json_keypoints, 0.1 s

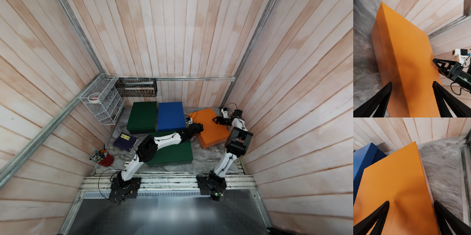R 472 -432 123, 65 41 -64, 16 -90 -41, 89. L 388 -241 133, 70 -55 -45, -4 -67 74, 77. Camera -118 -50 874, 64 -1 -77, -1 -100 0
{"right": {"points": [394.3, -481.3, 199.8, 463.5, -383.5, 145.1, 481.3, -481.3, 100.8]}, "left": {"points": [303.8, -174.6, 187.6, 385.9, -273.2, 169.7, 390.2, -208.2, 97.2]}}

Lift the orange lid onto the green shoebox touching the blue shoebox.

{"right": {"points": [393.8, -481.3, 199.5, 462.9, -383.3, 144.5, 480.3, -481.8, 100.0]}, "left": {"points": [304.0, -174.5, 187.7, 386.0, -273.1, 169.9, 390.4, -208.6, 97.5]}}
